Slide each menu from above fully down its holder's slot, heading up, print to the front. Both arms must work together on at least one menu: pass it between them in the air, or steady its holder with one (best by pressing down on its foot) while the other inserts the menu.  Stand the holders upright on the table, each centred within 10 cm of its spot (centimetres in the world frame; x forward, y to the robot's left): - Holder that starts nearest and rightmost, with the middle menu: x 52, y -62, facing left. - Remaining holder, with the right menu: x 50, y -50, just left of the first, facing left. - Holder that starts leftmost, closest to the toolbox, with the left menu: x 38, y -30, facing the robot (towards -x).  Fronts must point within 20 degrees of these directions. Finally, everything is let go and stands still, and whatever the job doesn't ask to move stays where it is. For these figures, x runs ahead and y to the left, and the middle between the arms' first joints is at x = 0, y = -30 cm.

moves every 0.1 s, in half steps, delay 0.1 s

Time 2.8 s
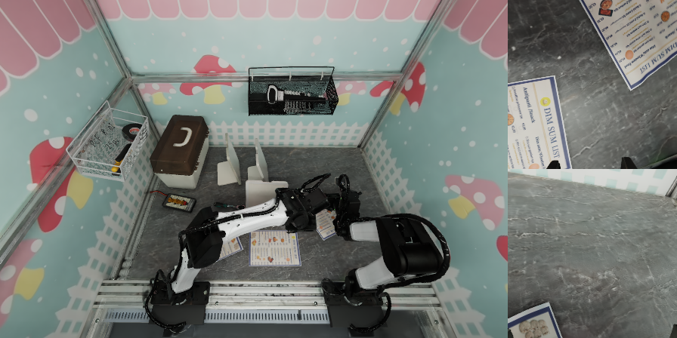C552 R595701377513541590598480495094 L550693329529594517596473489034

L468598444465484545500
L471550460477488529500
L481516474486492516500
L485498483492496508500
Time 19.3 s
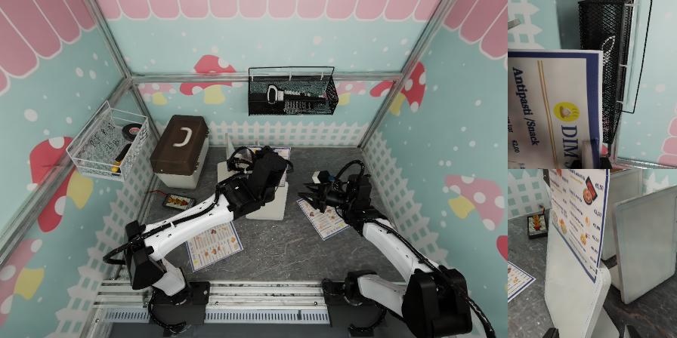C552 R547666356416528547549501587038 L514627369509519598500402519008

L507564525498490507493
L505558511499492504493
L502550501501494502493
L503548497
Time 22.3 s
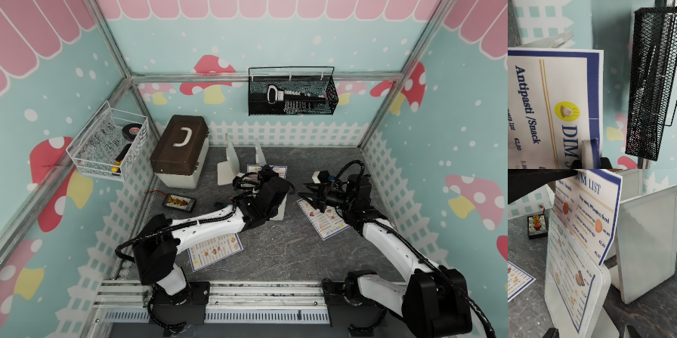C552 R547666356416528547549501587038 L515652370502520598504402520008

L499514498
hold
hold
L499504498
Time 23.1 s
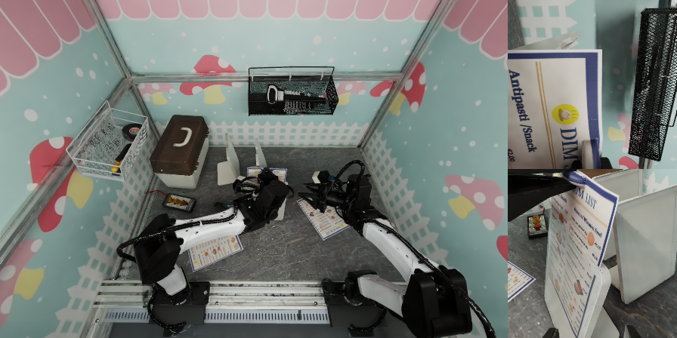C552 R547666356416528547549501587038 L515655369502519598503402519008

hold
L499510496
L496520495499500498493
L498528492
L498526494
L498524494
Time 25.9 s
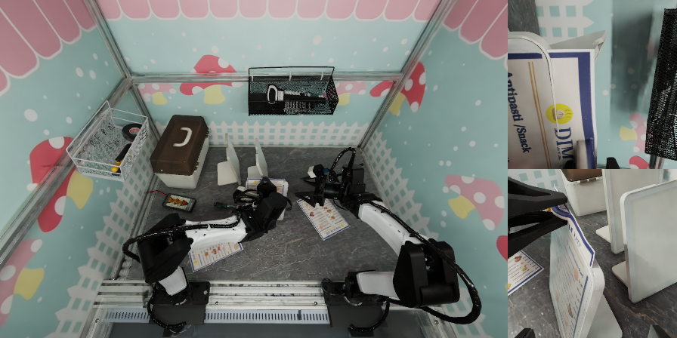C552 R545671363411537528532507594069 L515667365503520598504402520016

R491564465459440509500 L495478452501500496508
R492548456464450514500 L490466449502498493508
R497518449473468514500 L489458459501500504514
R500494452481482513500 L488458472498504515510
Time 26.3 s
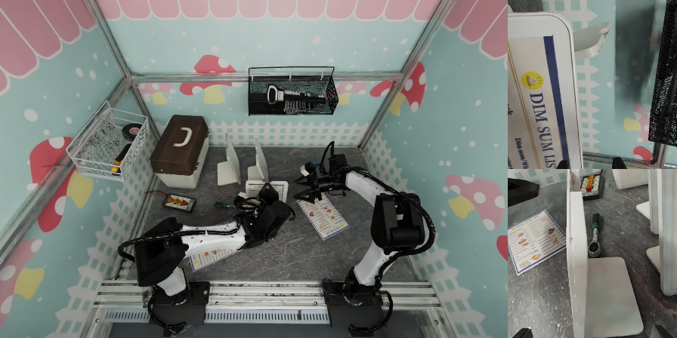C552 R544682364408539501509520598070 L516666358505521598505402521025

R502484460485492512500 L491458511493510537516
R501484473486496510500 L497448542489518553511
R501484481488500509500 L506442567486528562517
R502486485488500509500 L503452580481534569512
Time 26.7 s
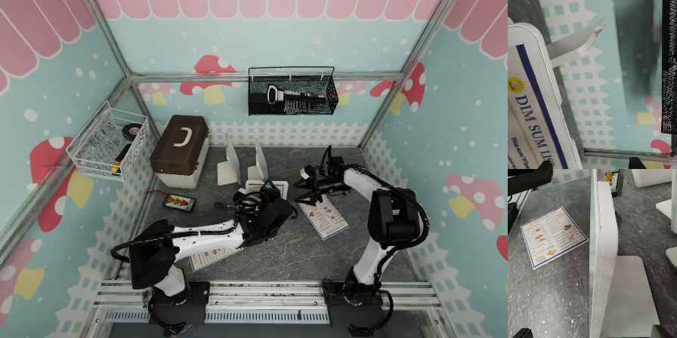C552 R544682361408538494503522598070 L516662360504525597522405524046

R503490487488500508500 L503476578479542574518
R501494489489500505500 L506494575473546578512
R500498492492500502500 L503508572471550578510
R499502496 L503510572472554574500
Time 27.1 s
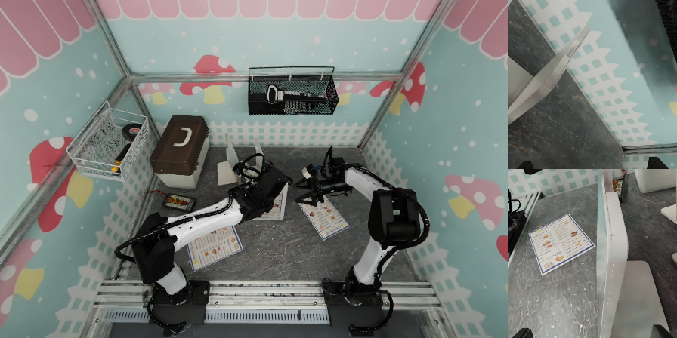C552 R544680360406534493502525597070 L514656374507537593554420527067

R499504498 L497524567472556572500
R500504500 L494534564469558569500
R500504500 L493550558468560565500
R501504502 L490558555467562561500
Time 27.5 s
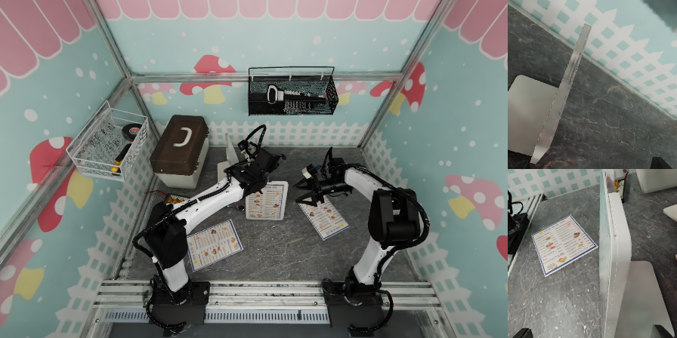C552 R544680359406534492502527596070 L511661388511556582585452522070

L492556538470556552500
L495548528476548540500
L503524510484536525500
L507500502492524510500
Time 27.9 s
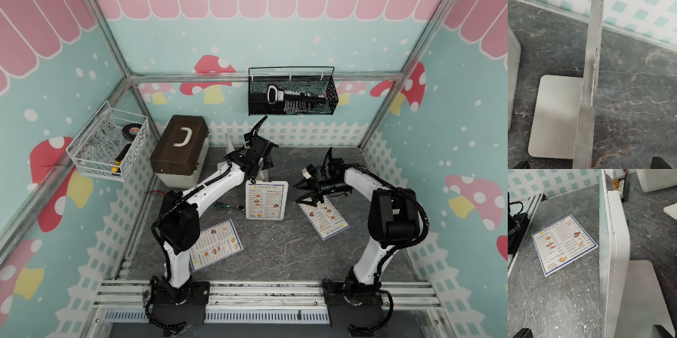C552 R544680359406534492502527596070 L508671394512570571596474510070

L507484502499516502500
L506476507503510497500
L505474509505506495500
L505474509505504495500
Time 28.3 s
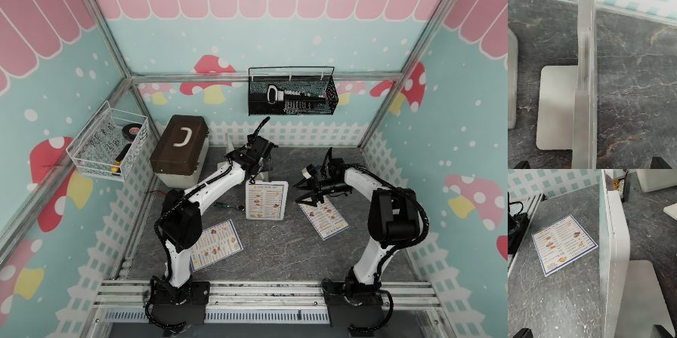C552 R544680359406534492502527596070 L509673393513573567598479504070

L503474510505502495500
L502480508505502496500
L501490504
L501496502
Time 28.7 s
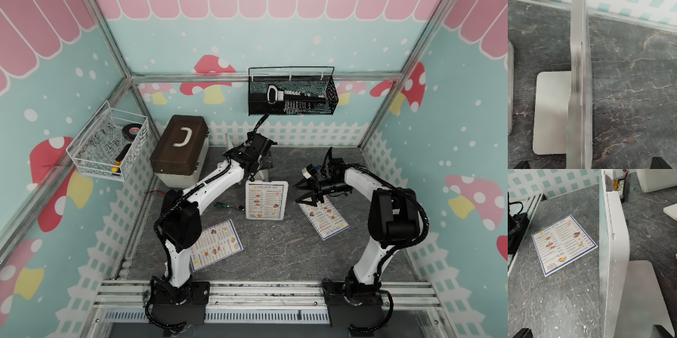C552 R544680359406534492502527596070 L509671394515572568597477502070

L501494502
L501496502
L500496500
L500496500
hold
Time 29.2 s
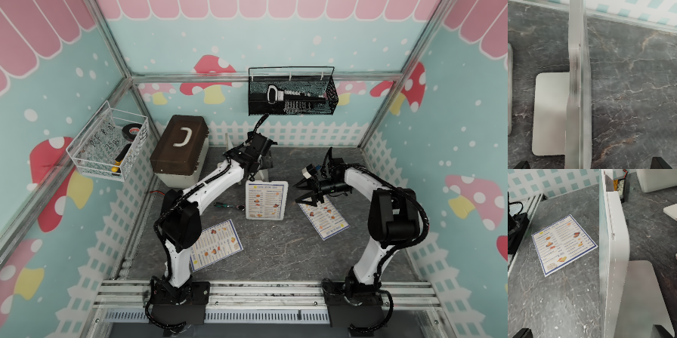C552 R544680359406534492502527596070 L509671394516571568597477501070

hold
hold
R472512512 L488514509500496500500
R444522523 L481528522
R433528520500500500495 L484540531498494501496
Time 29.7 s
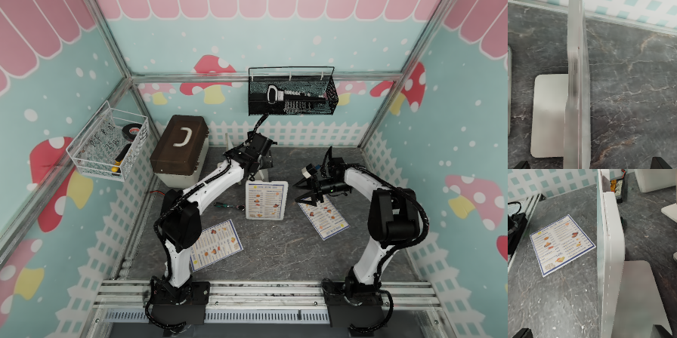C552 R543680361406534493502526597070 L509671395516571569597476502070

R434532508496500501495 L493544537
R456528506496504499483 L509544533498500501483
R469518506498506501486 L516548529496502501485
R481510507500504500460 L513532519498502501460
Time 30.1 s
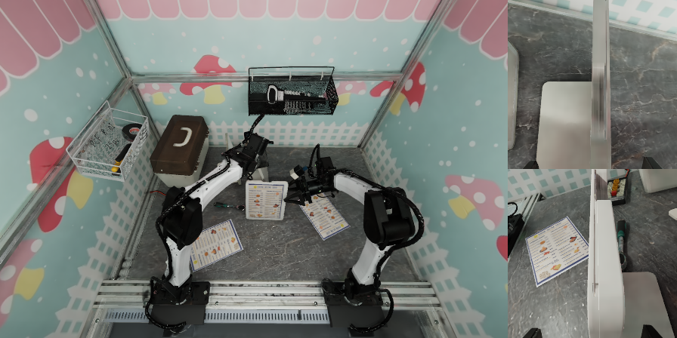C552 R533685362406534492501528596052 L507676400514571569597477505052

R488504503500502500460 L510516514500502500460
R494500500502502501464 L508506512500502500464
R495500497502500499484 L505510509498502501483
R496502493498500501489 L502512508499500502489
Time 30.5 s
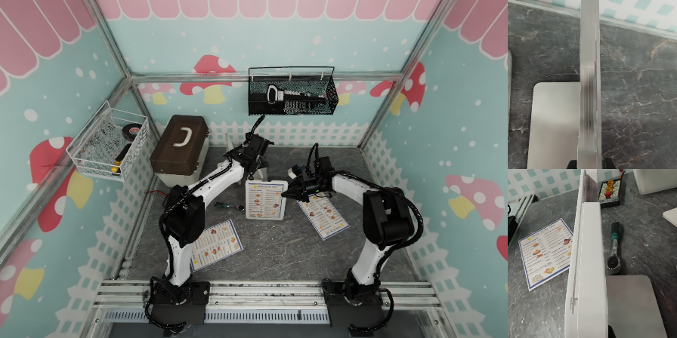C552 R532685363406534493503527596012 L508677401515570569597475504012

R495502491498500501489 L502512508499500502489
R495502491498500501489 L502512506499500502489
R497492490 L499502504
R498482492 L498492501
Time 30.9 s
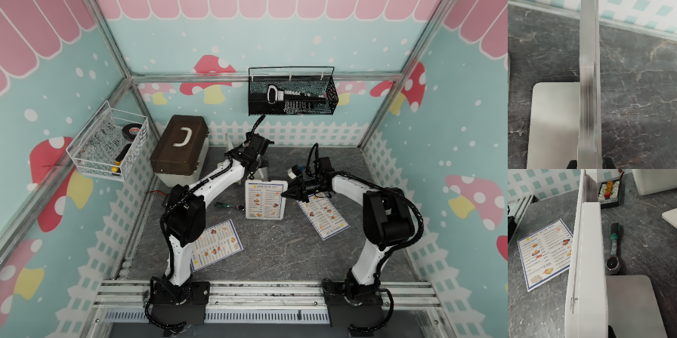C552 R532685363406534494503526596012 L508677402515570570597475503012

R498464492 L498474499
R498446492 L497458497
R498432494 L497446497
R499422496 L499436498
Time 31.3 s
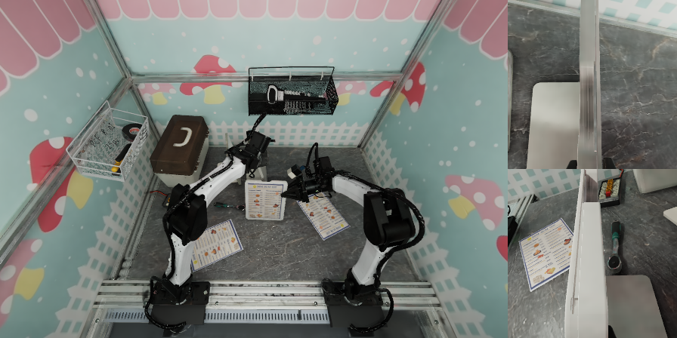C552 R531684362407536493504528596012 L508675402514573567597478504012

R499430498504498505490 L501444502505500496490
R498436499508496508490 L503456503507500496490
R496444501511496509490 L503468503507500496490
R496446501513496511490 L503474503507500494490
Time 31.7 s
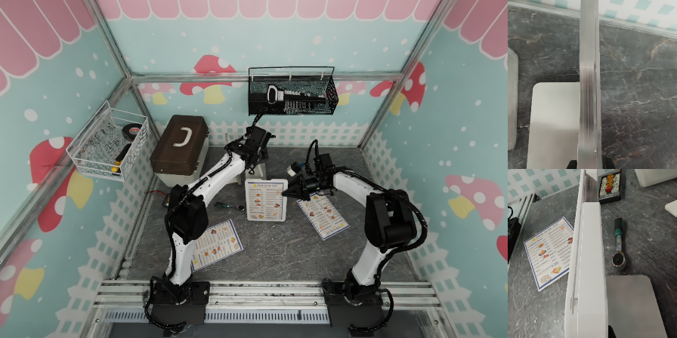C552 R532682362408539492506533594012 L507671401513574566598479504012

R495444504514496513490 L505470505509500494490
R495444504516496512490 L506466507509500494490
R495448504514496513490 L506466507509498494490
R496460501509496512490 L506468507509498494490
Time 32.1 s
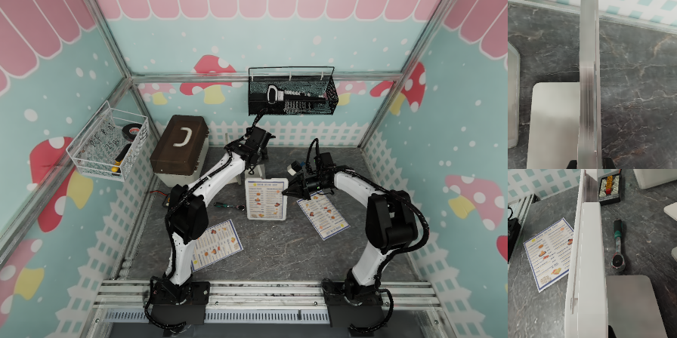C552 R532678362408538494506529595012 L507671401513574566598479504012

R496476499505496509490 L505474505507498494490
R498492499500496506490 L503482503505498496490
L502484501
L502484501
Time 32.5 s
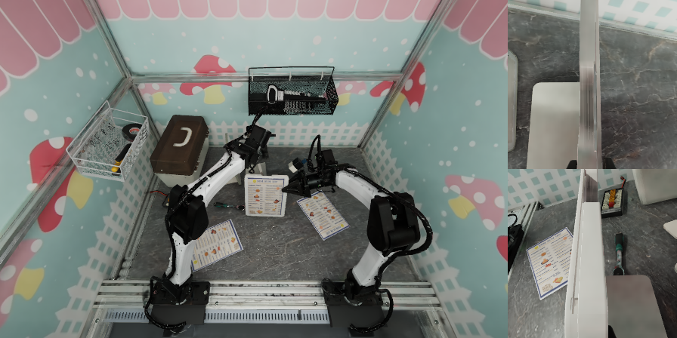C552 R531674362407535493503527596012 L508670402514573567598478504012

R502506499 L501486502
R501508502 L500490500
R501508502 L498492501
R501508502 L498492501
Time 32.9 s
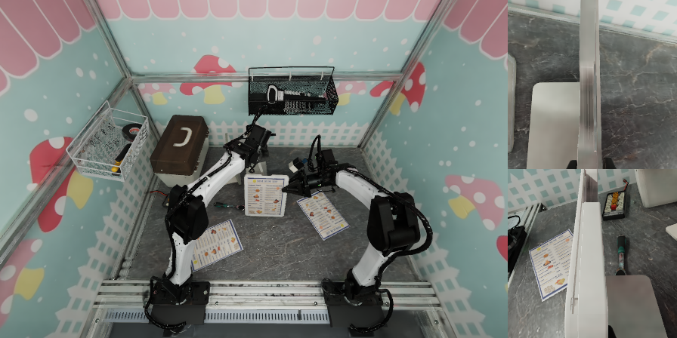C552 R531674362406534492502527596012 L508669402514572568597477504012

R501508502 L496494499
R501508502 L496494499
R501508502 L498496499
R501506502 L498496499
L499496498
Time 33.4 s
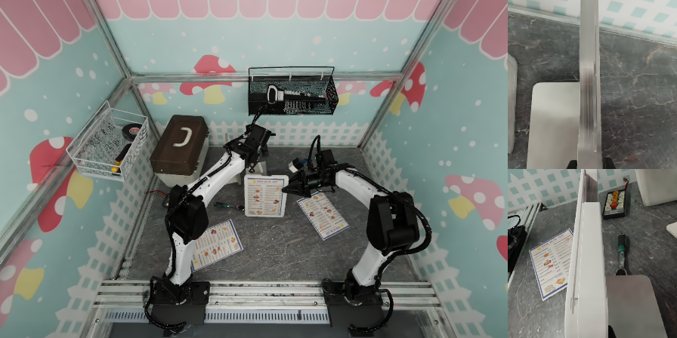C552 R531675362406534492502528596012 L508669402514572568597477504012

L499496498
hold
hold
hold
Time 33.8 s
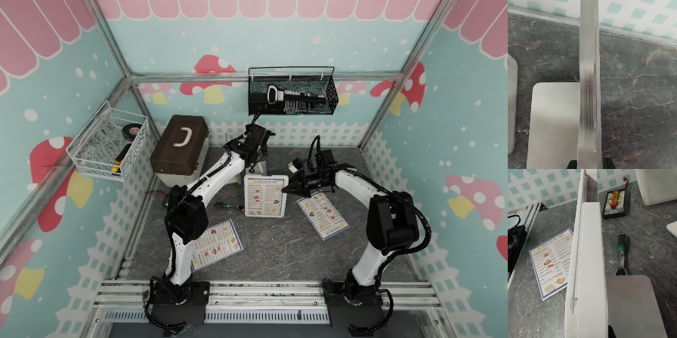C552 R531675362406534492502528596012 L507668402514572568597477504012

hold
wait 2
R515500502499510498490
R530500502498520494490
R556504508497538488490
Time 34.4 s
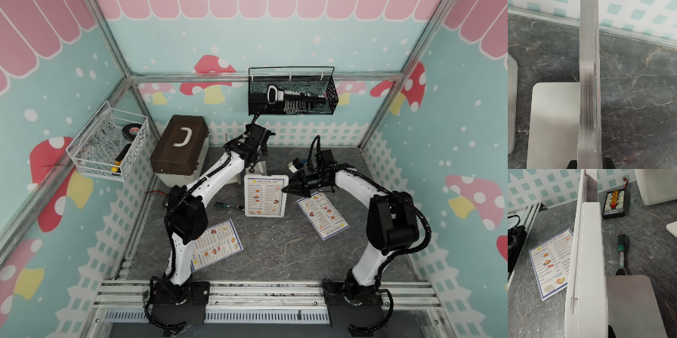C552 R532675362406534493503529596012 L507668402514572569597477504012

R576502513498552484490
R586500535501562481490
R585502554505568480490
R586510572505570480490
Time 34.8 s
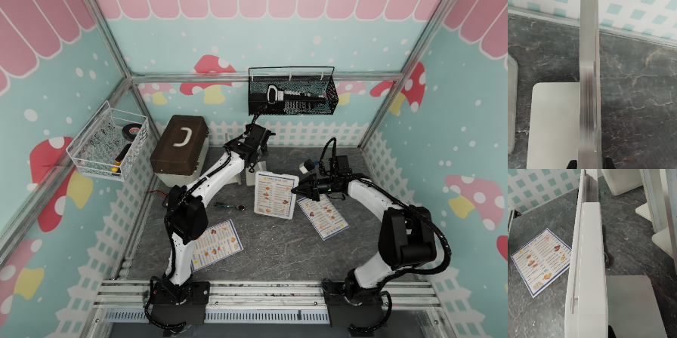C552 R542676363409539512526532591012 L507668402514572569597477504012

R587512582507572481490
R592506593510576485490 L503502497498510501490
R597498598515578486490 L509502494497520503490
R602488601518580489490 L518500483491540505490
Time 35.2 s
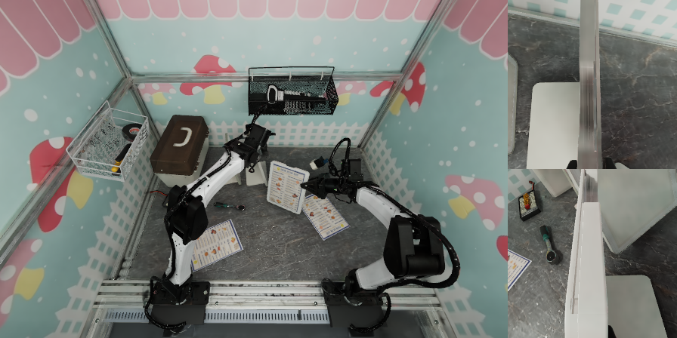C552 R555680373421547540558531576012 L508668402515572568597478503012

R609480603522580490490 L527498476489556507490
R617478603521584492490 L530496467488568508490
R624476599521584492490 L533492462488574508490
R628476596524584496490 L537494455489578505490
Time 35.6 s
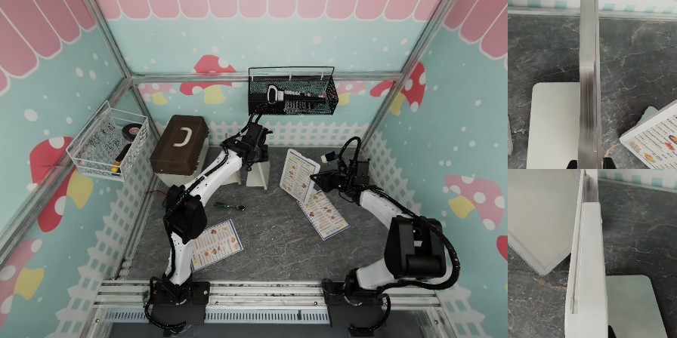C552 R567680383437548561577528557012 L510668400526575561597480483012

R631478593524584498490 L540500450489580505490
R637480583525586501490 L539514444489582505490
R641478576526586503490 L538520440486582504490
R629472562527578501490 L539526438488584501490
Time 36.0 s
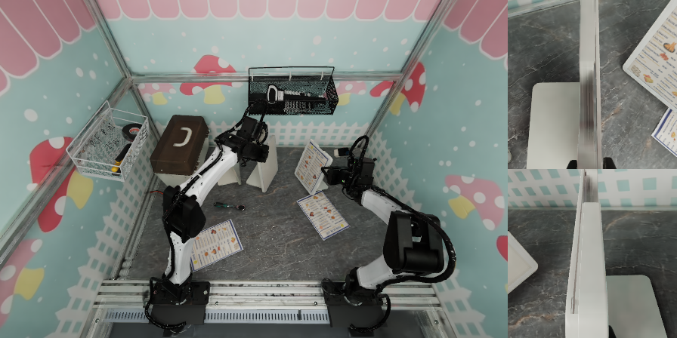C552 R583681394463545581592527527012 L514663394544576547584482449012

R616472552525570501490 L539532436487584499490
R586470535523552500490 L539542431485584500490
R562470523520540499490 L538550427485584498490
R548468516519530495490 L537552422484584494490
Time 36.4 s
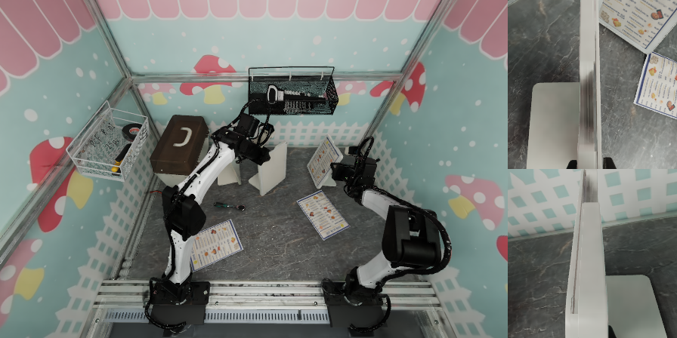C552 R592681399478543587595529510012 L517662389556576533565484426012

R541468514519526495490 L533550416483584490490
R537468513519524493490 L532546413482584486490
R537468513519522493490 L532544411481584484490
R532468512519520493490 L527540416481574482490
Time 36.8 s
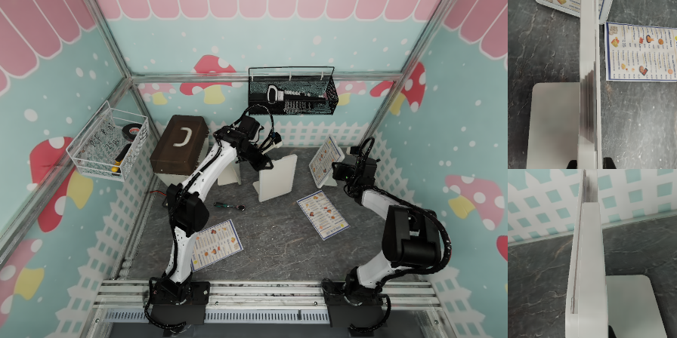C552 R594681399481543588595529506012 L520665381563576511536484408012

R528468511517516493490 L522538421479562483490
R522468511517512493490 L516532436477544485490
R513466511515508496490 L514524451476530488490
R509470510514504496490 L514520461476520488490
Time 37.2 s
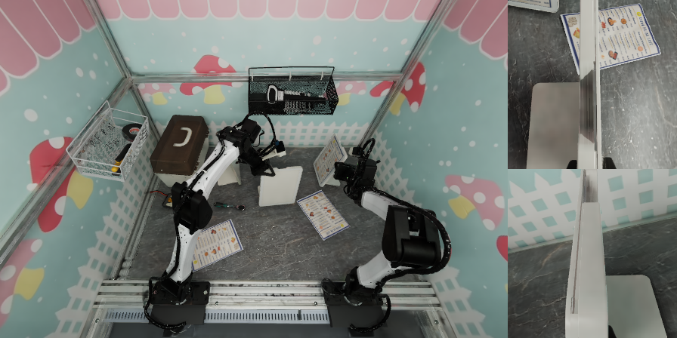C552 R597681400489540591596527500012 L522668375566575496512484402012

R504478505510500497490 L514520467475516490490
R501486502 L514524467475512490490
R498492501 L512524470473512491490
L511522470475510492490
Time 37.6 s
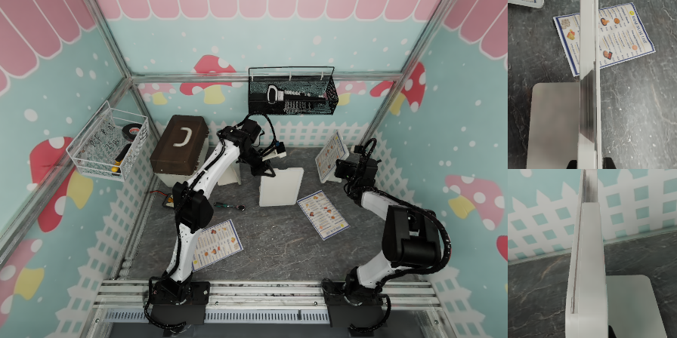C552 R598678401490536593597526500012 L523668373567574492507483402012

L510516475479508491490
L507500481485504492490
L507488486492502492490
L504490491495502495490
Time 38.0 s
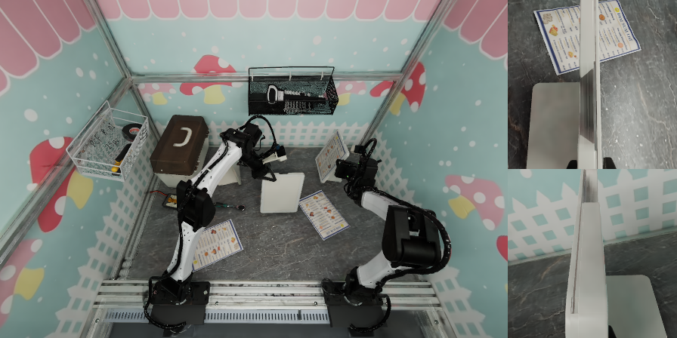C552 R598678401490536593597526500012 L524671371567572484504475403012

L501494496
L499496498
L501496502
L499496504
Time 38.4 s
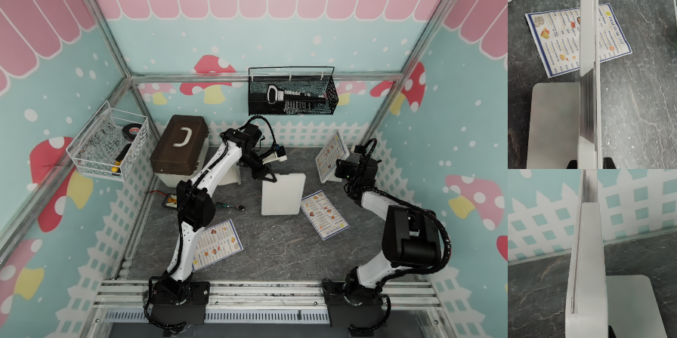C552 R598678401490536593597526500012 L524671370568571482503472404012

L499496504
L499500504
L499504502
L501506502
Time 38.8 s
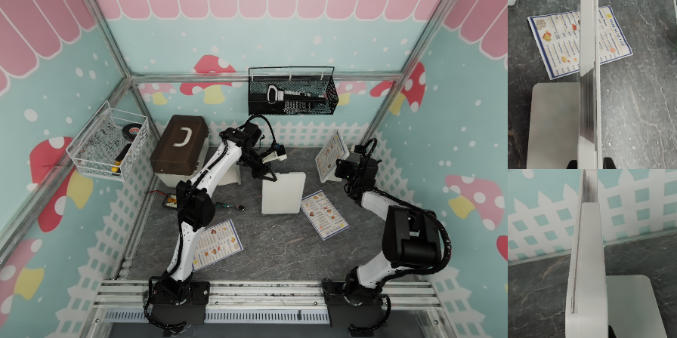C552 R598677401490535593597526501012 L524669370569570483503473404012

L501504502
L501504502
hold
hold
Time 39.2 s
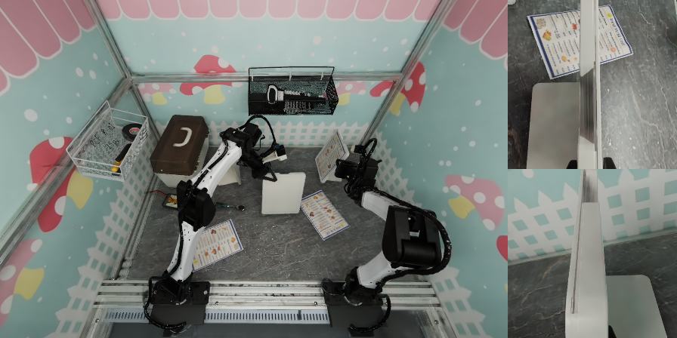C552 R598678401490536593597526501012 L524670370569571482503472404012

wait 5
R500514500 L500516500
R500530500 L500532500
R500540500 L498542501
R500552500 L498534499
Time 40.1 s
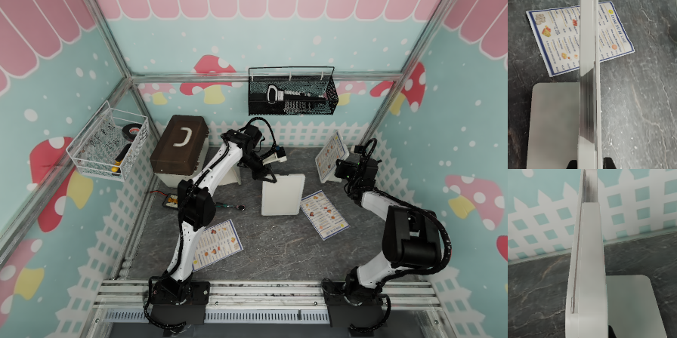C552 R598678401490535593597526501012 L524674370568571481503470405012

R501556502 L501514502510498497490
R501554502 L498516499506498500490
R501542502 L496514499
R501532502 L496516501
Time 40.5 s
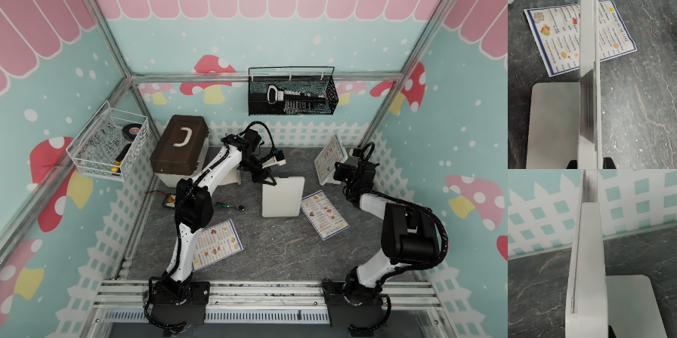C552 R598682400490536593597526501012 L524677370570569481502472404012

R501528502500502500514 L498514501501498504514
R501530502498502501512 L498514501501498504512
R500534500496502501510 L498514501501498504510
R500552494488502503500 L495516497
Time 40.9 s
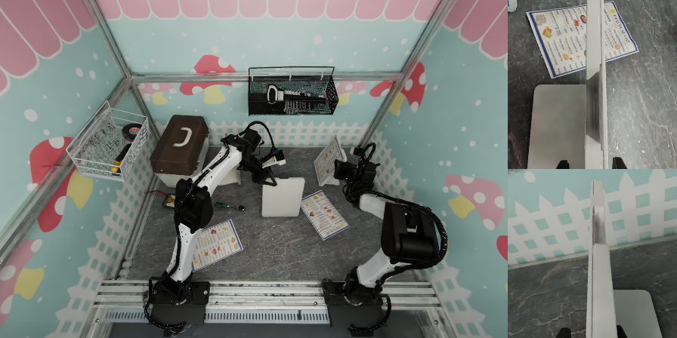C552 R598678402490529595597524503023 L524677371570569482502473404023

R500562492482502503500 L495512495
R500564492480502503500 L493504498
R499560490482502503519 L496498499501498504519
R501544489486500502519 L494496502503498503519
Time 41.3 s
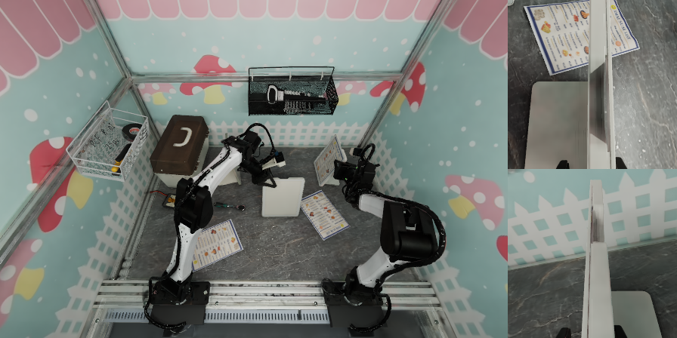C552 R598682402490531594597525502032 L524679370569570482502472404032

R502528491490500503510 L496496499502498501510
R501512498494500502500 L496496499
R499506498 L498496501
R500502500
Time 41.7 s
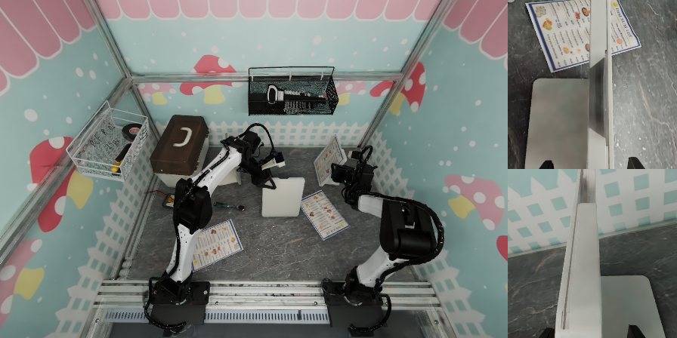C552 R598686401490535593597525501042 L523679370569570483503473404042

R502494485500500500505 L491490505500500500505
R502486470500500500505 L481480505500500500505
R503478443499498498506 L461458510500500500507
R505460426500496494500 L444444515502500499505
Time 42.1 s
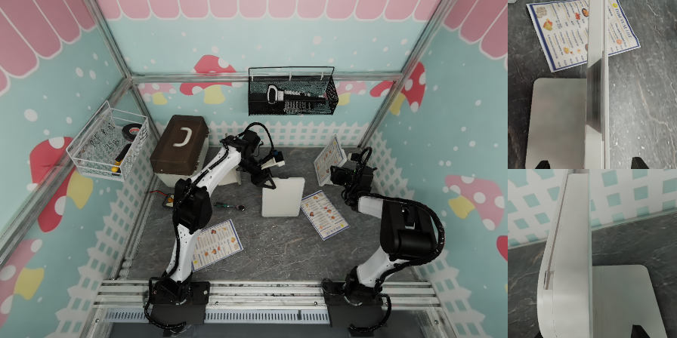C552 R598689396490539591597526499048 L522676371569570483504473404048

R495464429497486482500 L441440510505490495496
R486484440490478472500 L446452498506484492494
R474526451476464457495 L463466477516472481491
R468556453465456447495 L481460476531462471494
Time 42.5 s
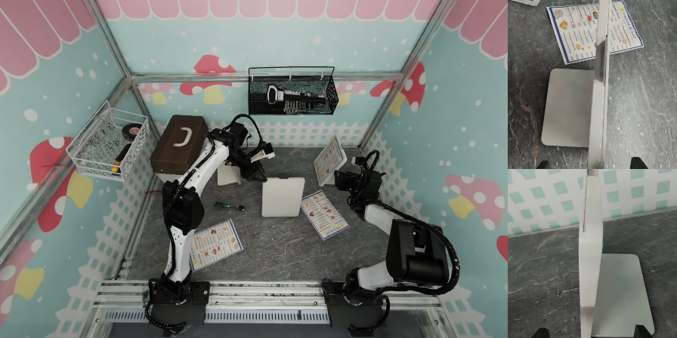C552 R598684388489541590598518503049 L513669371571570490511476403044

R467562453461448442494 L488470480541454460495
R467550455463444440500 L496470501551450453500
R468538457467438440495 L492478510554450448500
R467540453465434441500 L485478514555450444500
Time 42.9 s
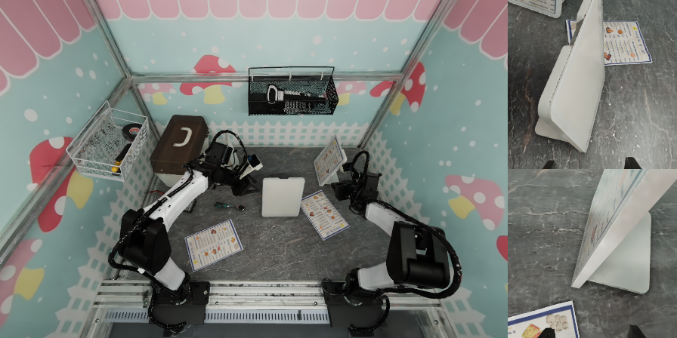C552 R594695380484565575596492527041 L505670359580557520532488406038

R473544445464432443495 L483464523550456449500
R477548440462430444500 L485446527546464454500
R482546432461428446495 L495436535537476467500
R485544429461426448500 L502446529527486478500
